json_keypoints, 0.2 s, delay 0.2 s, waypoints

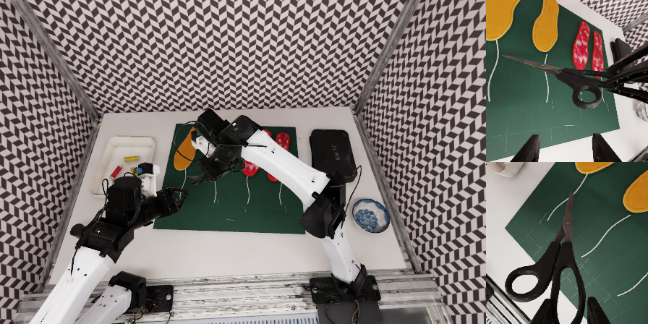R 306 80 190, 9 37 -93, 65 -73 -22, 29. L 243 171 188, 62 -53 -57, -12 -79 60, 46. Camera -94 8 877, 54 -3 -84, -5 -100 1
{"right": {"points": [295.1, 36.3, 301.2, 289.9, 98.0, 195.6, 321.8, 62.5, 184.6]}, "left": {"points": [168.5, 235.3, 256.2, 239.4, 145.1, 207.7, 247.5, 197.4, 167.8]}}

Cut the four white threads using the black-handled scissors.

{"right": {"points": [290.5, 45.5, 306.8, 286.0, 95.8, 197.5, 299.6, 82.0, 192.4]}, "left": {"points": [162.7, 230.1, 270.9, 229.6, 135.6, 225.6, 238.7, 184.8, 183.5]}}
